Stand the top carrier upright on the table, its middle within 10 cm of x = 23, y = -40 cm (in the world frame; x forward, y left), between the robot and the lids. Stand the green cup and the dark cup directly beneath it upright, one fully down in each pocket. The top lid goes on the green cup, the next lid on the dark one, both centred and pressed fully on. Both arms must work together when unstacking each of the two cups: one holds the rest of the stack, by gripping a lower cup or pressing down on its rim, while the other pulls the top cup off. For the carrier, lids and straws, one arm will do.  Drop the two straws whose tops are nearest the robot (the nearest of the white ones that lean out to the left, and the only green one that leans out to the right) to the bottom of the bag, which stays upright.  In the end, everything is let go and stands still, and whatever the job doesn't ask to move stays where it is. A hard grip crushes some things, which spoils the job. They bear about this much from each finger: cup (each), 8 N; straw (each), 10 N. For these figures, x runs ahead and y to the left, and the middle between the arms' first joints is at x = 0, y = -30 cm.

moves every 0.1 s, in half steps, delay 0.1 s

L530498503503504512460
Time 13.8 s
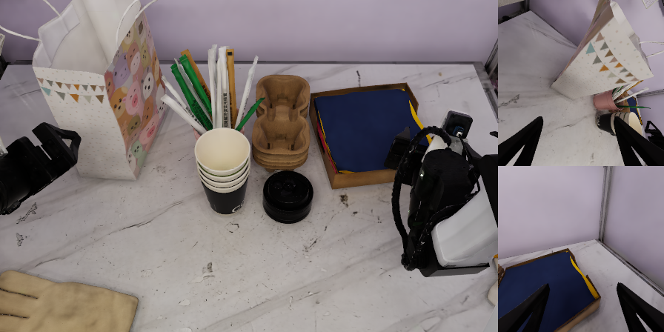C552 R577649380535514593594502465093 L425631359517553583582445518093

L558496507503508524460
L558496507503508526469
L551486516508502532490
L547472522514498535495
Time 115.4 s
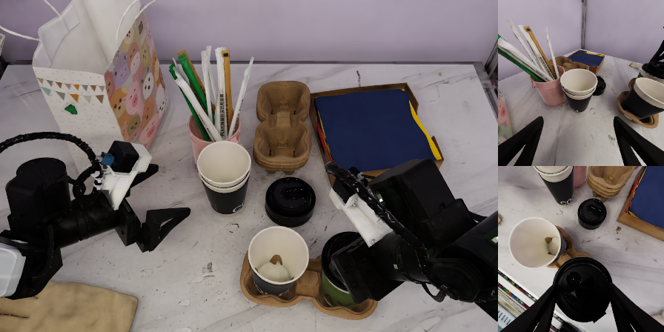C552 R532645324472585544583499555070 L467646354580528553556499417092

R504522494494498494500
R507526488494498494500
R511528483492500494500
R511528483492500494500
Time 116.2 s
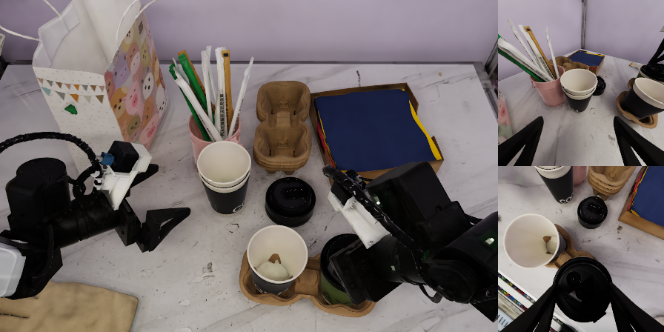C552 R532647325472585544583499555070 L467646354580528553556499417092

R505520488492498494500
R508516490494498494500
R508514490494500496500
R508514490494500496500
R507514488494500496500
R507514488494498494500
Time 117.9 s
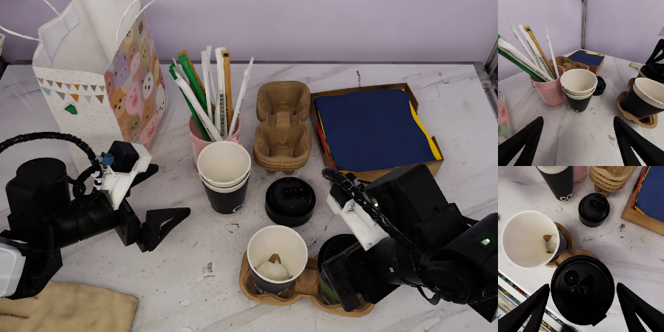C552 R532648324471586543583501555093 L467646354580528553556499417092

R499434518523502511500
R484428549525506513500
R470446578516508507500
R459452600512510503500
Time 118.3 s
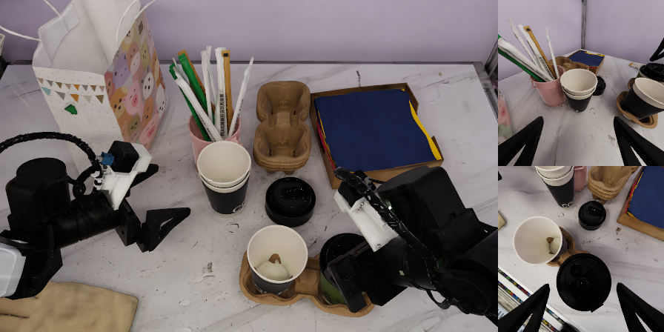C552 R532645325470584546584500554093 L467646354580528553556499417092

R457454606512512503500
R455454610512514505500
R457452612514514507500
R457452612512514507500
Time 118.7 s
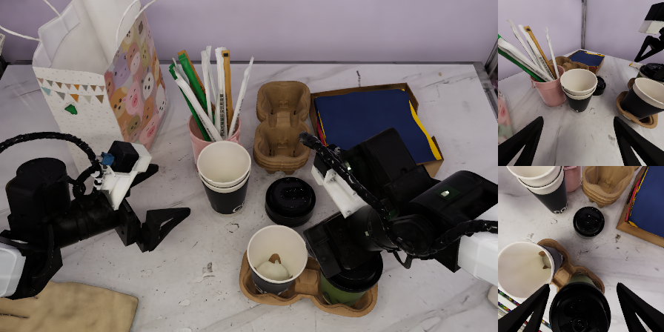C552 R527647338476588542587499550093 L467646354580528553556499417092

R457466610512514505500
R459474604510514504500
R463480598510512504500
R470474580512510505500
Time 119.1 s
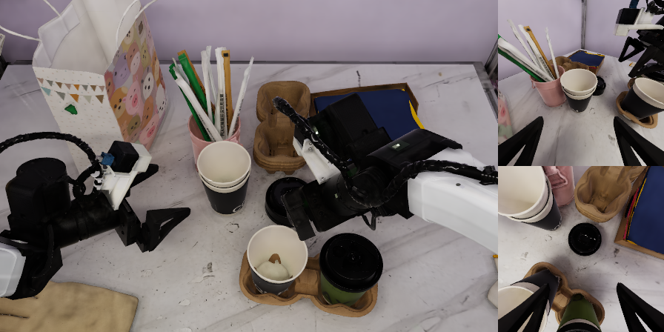C552 R521650350481590540589499546093 L467646354580528553556499417092

R477478565514508505500
R481482555514508505500
R481488555514506505500
R481486553514506505500
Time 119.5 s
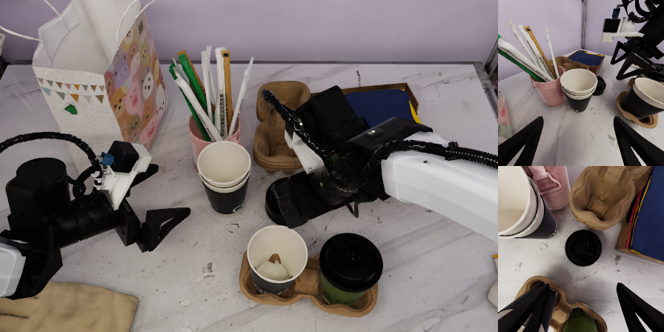C552 R520654354483591539590499543093 L467646354580528553556499417092

R480480551514506507500
R482476549516506507500
R482476549516504507500
R482476549514504507500
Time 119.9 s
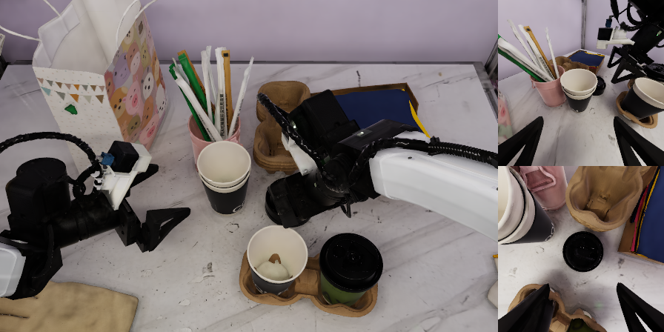C552 R519657356483591539591499542093 L467646354580528553556499417092

R484478547514504505500
R484476545514504505500
R484470543514504507500
R486466539514504507500
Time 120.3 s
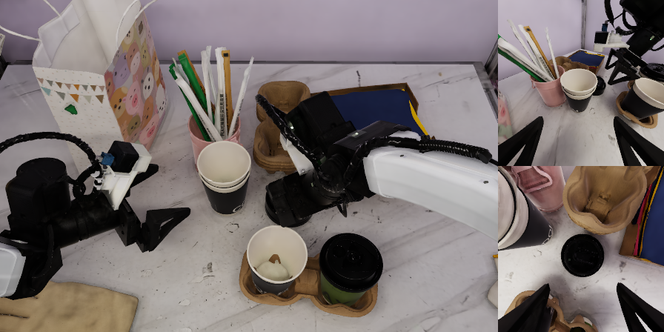C552 R519659357483591539591499542093 L467646354580528553556499417092

R486466537514502505500
R486464535514502505500
R486464535514502505500
R486464535514502505500
R487470531512502505500
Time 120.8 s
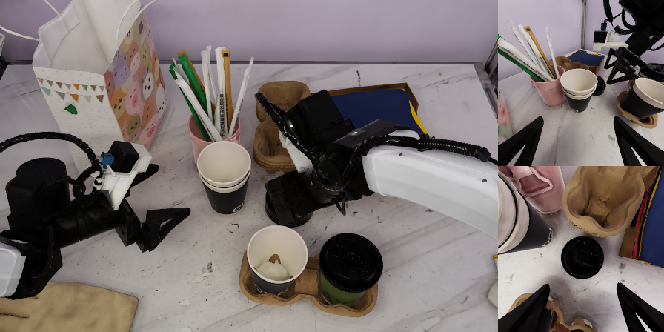C552 R518657359483589541591499541093 L467646354580528553556499417092

R493482520508502504500
R498494508
hold
hold
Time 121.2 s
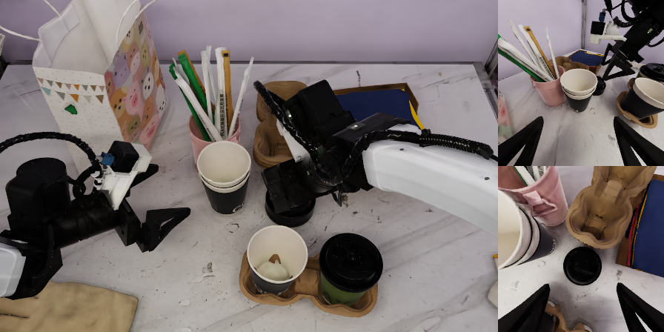C552 R517654362482588545592499540093 L467646354580528553556499417092

hold
R496522508500500500494
R493540516500500500494
R493552518500500500495
R495552516
R496538508
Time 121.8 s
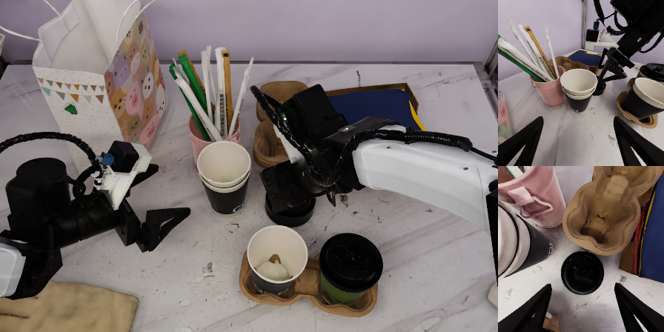C552 R516660365482587545592499540087 L467646354580528553556499417092

R498534502
R500532498
R502534496
R504536494
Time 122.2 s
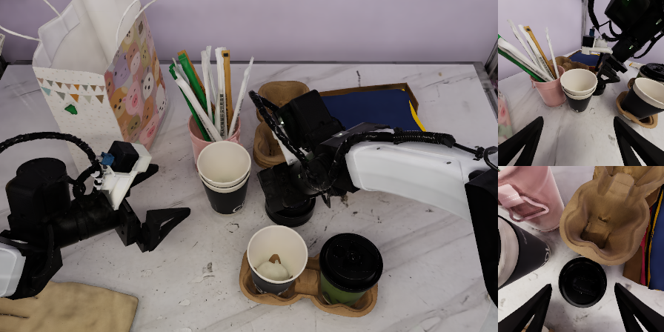C552 R515663367481587546592499540087 L467646354580528553556499417092

R504534492
R504534492
R504532492
R506528490
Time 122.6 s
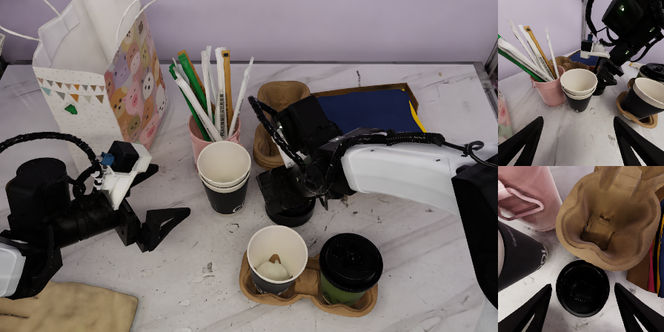C552 R514666368481587546592499540087 L467646354580528553556499417092

R505522488
R505518486
R505518486
R507518486494498496500
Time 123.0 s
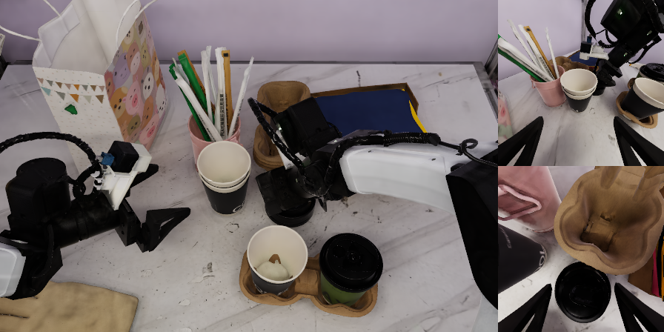C552 R514667368481586547592499539087 L467646354580528553556499417092

R507518484494498496500
R505516486494498498500
R505512488
R502506494
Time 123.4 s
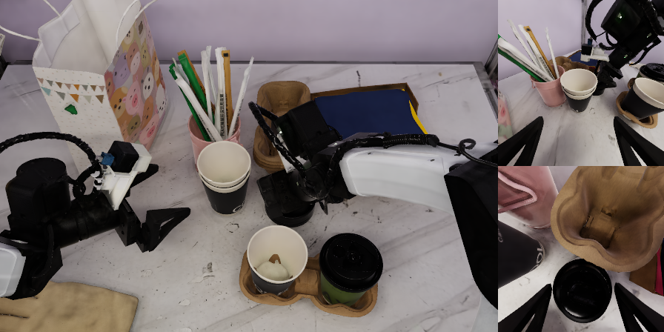C552 R515668367482587545592499539087 L467646354580528553556499417092

R500502496
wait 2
R500500498500498500494
R500502498500500498494
R500502498500500498488
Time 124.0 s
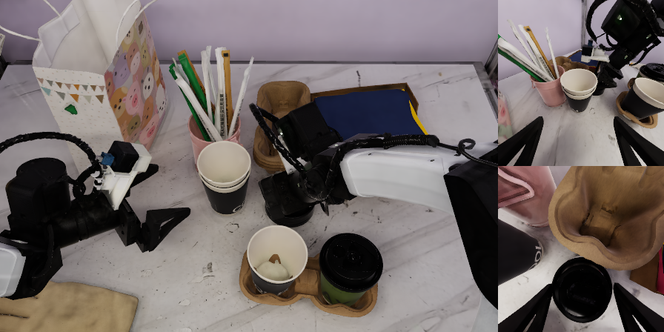C552 R515669367482587545592499540082 L467646354580528553556499417092

R500500498500500500488
R500500498500500500488
R500500498500500500488
R500500498500500500490
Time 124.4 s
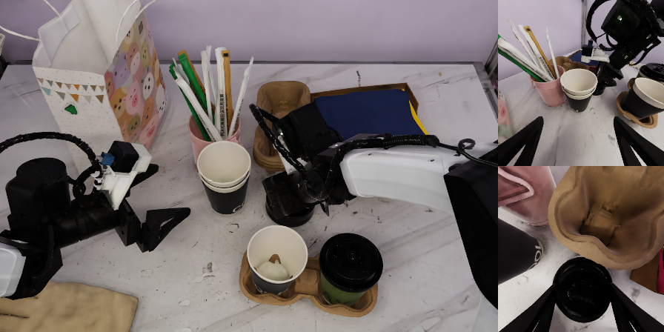C552 R515669367482587545592499540071 L467646354580528553556499417092

R500500500500500500494
R500500498500500500494
R500500498500500500494
R500500498500500500504
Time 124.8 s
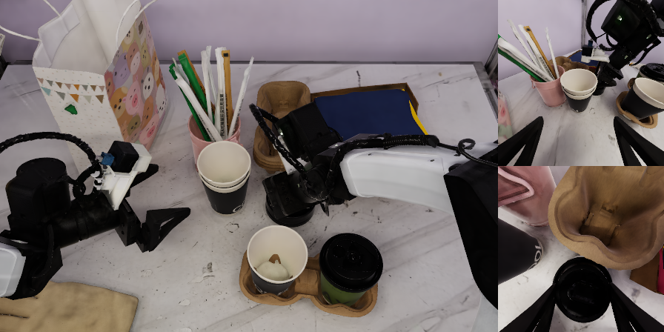C552 R515669367482587545592499540071 L467646354580528553556499417092

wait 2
R500482496504500502500
R500466494508500504500
R500442490514500507500
R498418490521500511500
R494392490527500515500
R491378488529500517500
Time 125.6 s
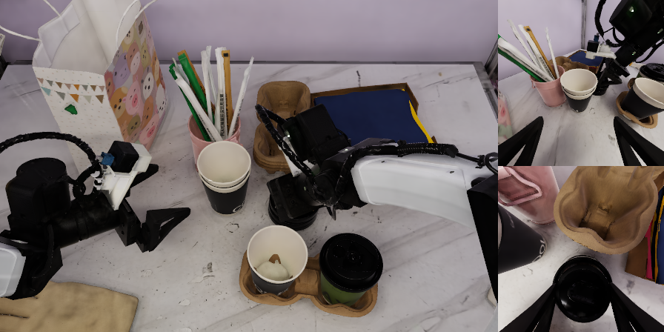C552 R516662364479584550592499540071 L467646354580528553556499417092

R501372470523498513500
R514374451514496507500
R521376431504492502500
R524378419500488498500
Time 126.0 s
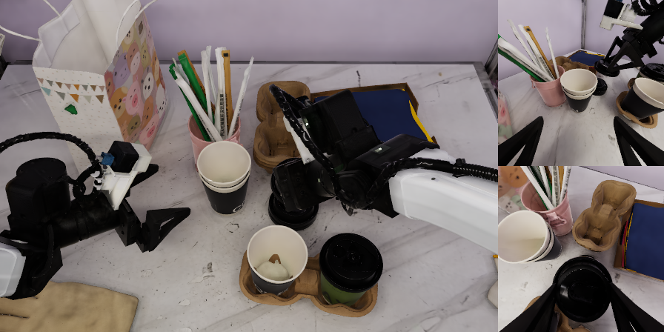C552 R518644357474578556591501542071 L467646354580528553556499417092

R510398415496480494500
R498420410492472492500
R492448418490470490500
R482474417487464489500
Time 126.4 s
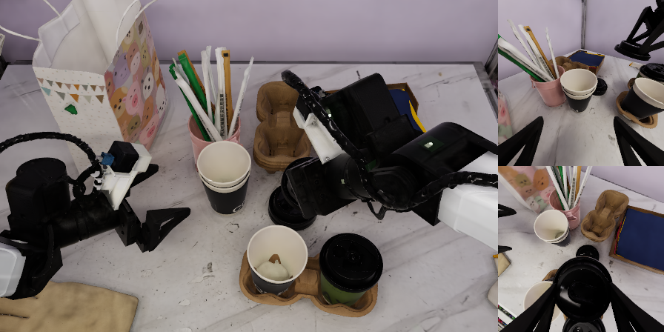C552 R519632345471581551586499551071 L467646354580528553556499417092

R474484417487460489500
R477482439494468494500
R476486449496472496500
R476488457500476500500
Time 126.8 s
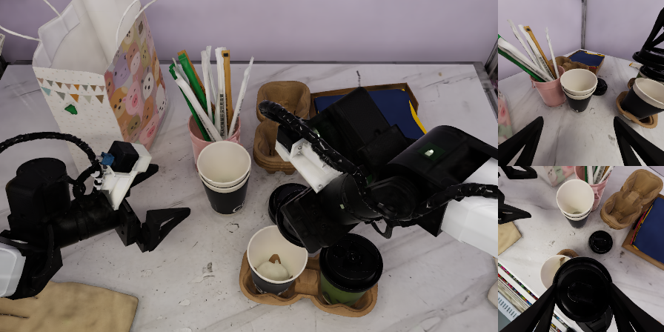C552 R516634334470587538577498564071 L467646354580528553556499417092

R472492457500474500500
R476492467500480502500
R485502477500486502500
R489506484502492502500
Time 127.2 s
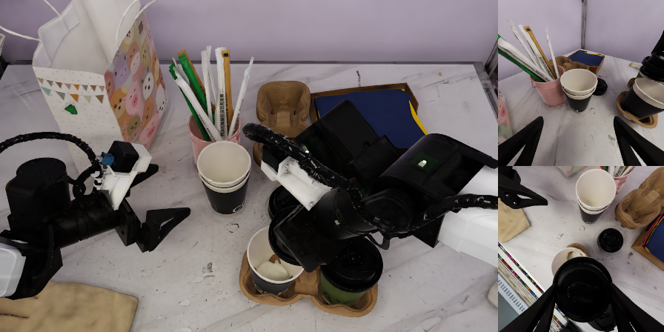C552 R513635329467588534570499571071 L467646354580528553556499417092

R489508488504494504500
R486502497506496506500
R484494503508498508500
R482492505508498510500
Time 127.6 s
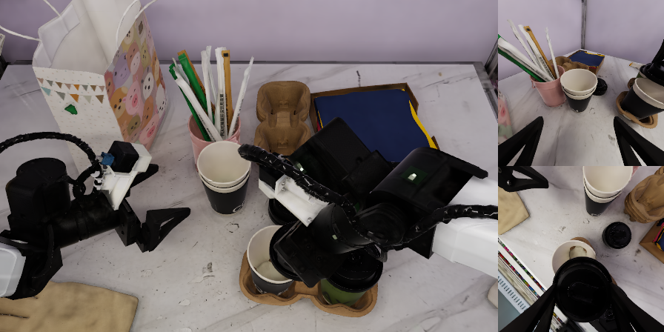C552 R513640326469590530568499574071 L467646354580528553556499417092

R484492505508500510500
R484492505508500508500
R484486505508500510500
R486480507508500510500
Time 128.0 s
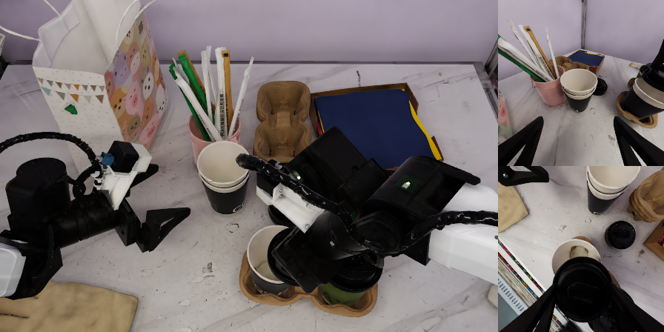C552 R512642325468590530567499574071 L467646354580528553556499417092

R488478509508500510500
R488478509508502508500
R490478508508502508500
R490478508508502508500
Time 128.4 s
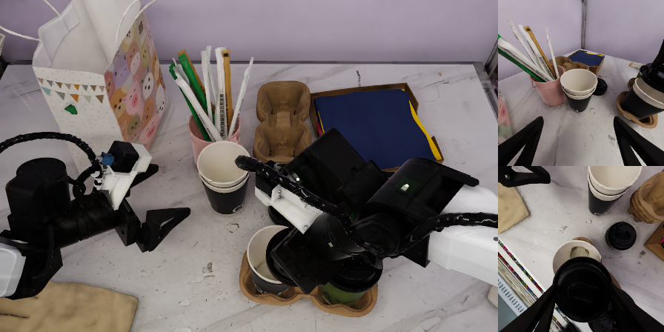C552 R512642325468590530567499574071 L467646354580528553556499417092

R490480506506500508500
R492484504506500506500
R494490504
R496494502
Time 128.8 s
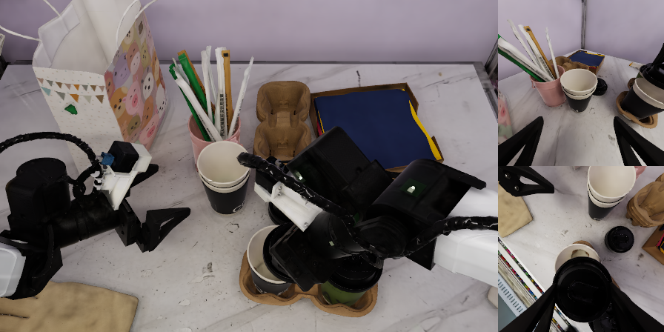C552 R511640326465588533567499574071 L467646354580528553556499417092

R500496504
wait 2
R492494504504500504500
R486492507506500508500
R480490509508500510500
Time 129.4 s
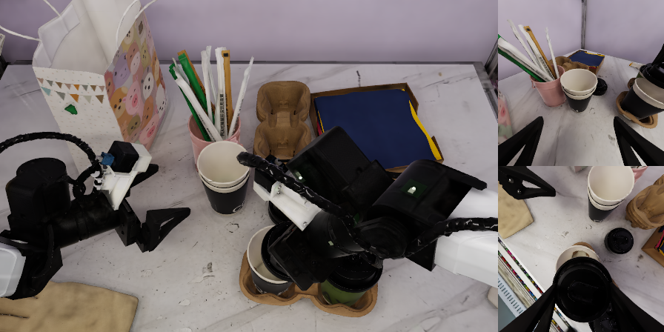C552 R510639326464587534567499574071 L467646354580528553556499417092

R486494505506500508500
R488498505506500508500
R488502505506500508500
R486504505506500508500
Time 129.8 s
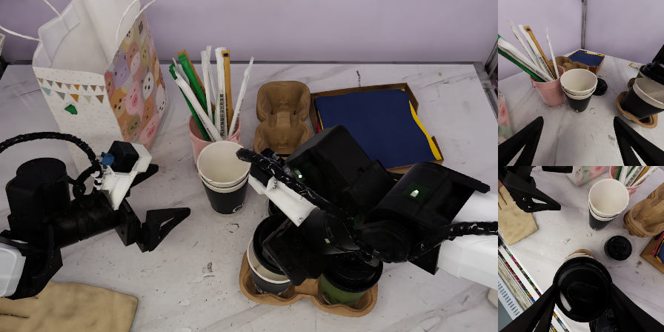C552 R508637328459583538567499574071 L467646354580528553556499417092

R486504503506500506500
R490504502504502504500
R496506500
R500508500
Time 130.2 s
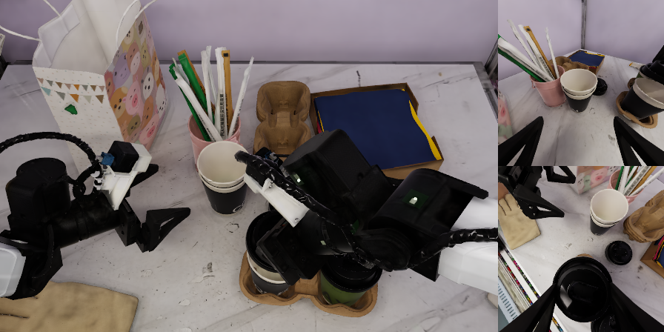C552 R506636328457581540567499574071 L467646354580528553556499417092

R502510498
R504512498
R504512496
R504510498
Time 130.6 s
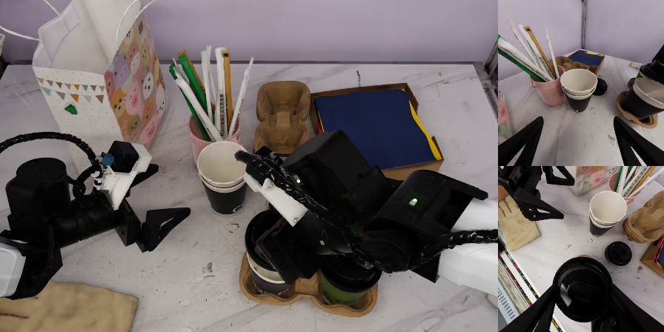C552 R506637328457581541567499574071 L467646354580528553556499417092

R502504500
R500502500
hold
R498520500496498494500
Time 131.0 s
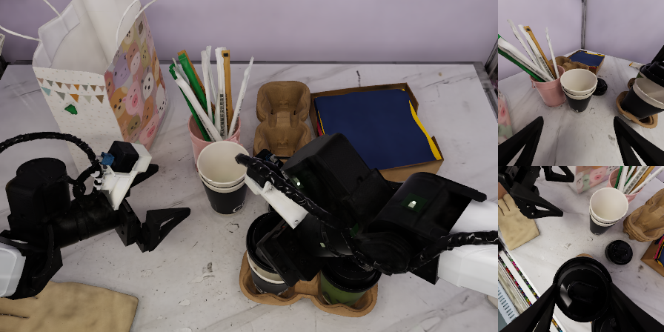C552 R506638328457581541568499574071 L467646354580528553556499417092

R498534502492500490500
R498536502492500490500
R498542502489500488500
R498538500489500488500
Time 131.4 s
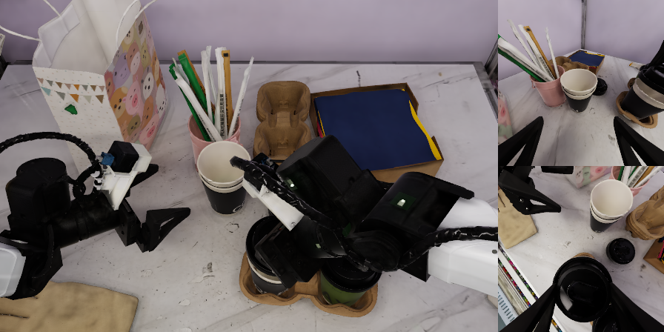C552 R506641328460583538568499574071 L467646354580528553556499417092

R498530502492500490500
R500528500492500492500
R500524500494498492500
R500526500494498492500
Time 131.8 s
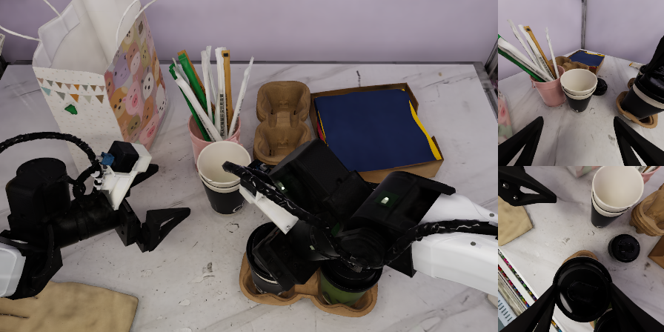C552 R506644328462585536568499574071 L467646354580528553556499417092

R502528498494498494500
R506528496496500494500
R508530492496500494500
R510528492494500494500
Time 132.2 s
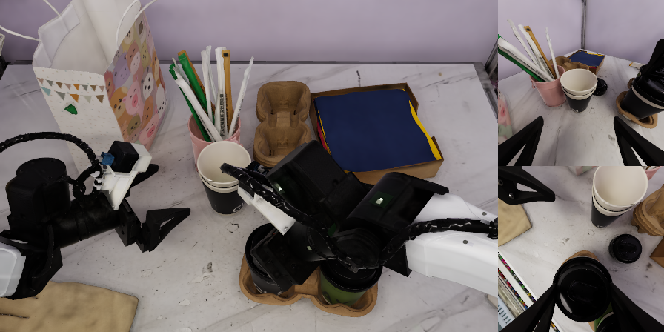C552 R506647328463586535568499574071 L467646354580528553556499417092

R508518494496498496500
R508516492494498494500
R508516492494498494500
R508516492494500494500
R508516492494500494500
R508516492494500494500
R508516492494500494500
R508516494494500494500
R508514494496500494500
R508514494496500494500
R508514494496500494500
R508514494496500494500
R508514494496500496500
R508514494496500496500
R508514494496500496500
R508514494496500494500
R508510494496500494523 L502472510496488498495
